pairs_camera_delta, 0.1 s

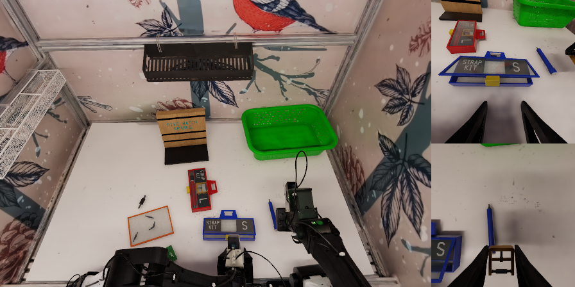R 238 246 835, 1 14 99, 100 0 -1, 38. L 63 346 787, 9 -30 95, 99 -4 -10, 52. Camera 876, -1 -63 -77

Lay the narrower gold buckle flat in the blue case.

R: position x=+0 y=+0 z=+0 grip=-38 | L: position x=-18 y=-7 z=+17 rotation rx=+0.6 ry=-4.5 rz=+2.2 grip=+2
